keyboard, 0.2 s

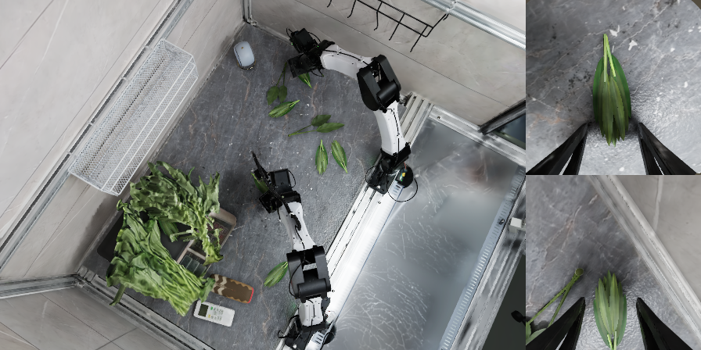R 145 1290 717, -14 93 35, 92 -1 40, 68. L 34 1297 214, -21 95 22, 77 2 63, 67. Camera 1312, 0 98 22, 100 0 0

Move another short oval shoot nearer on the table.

R> f5 L> f2
